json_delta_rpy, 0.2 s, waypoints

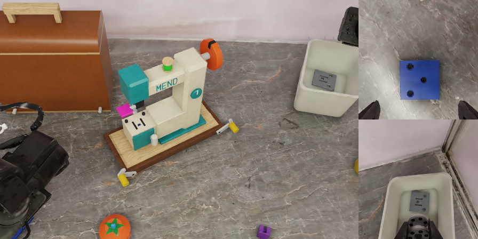R 550 -407 208, 69 -21 -69, -29 -96 0, 21. L 202 279 62, 20 37 -91, 85 -52 -2, 81. Camera -29 0 681, 59 -4 -81, -2 -100 4

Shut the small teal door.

{"right": {"position": {"x": -5.1, "y": 1.9, "z": -25.5}, "rotation": {"roll": 1.9, "pitch": 5.4, "yaw": 0.6}, "grip": 0.12}, "left": {"position": {"x": 6.1, "y": -2.7, "z": -12.2}, "rotation": {"roll": -0.7, "pitch": -1.5, "yaw": 0.5}, "grip": 0.88}}
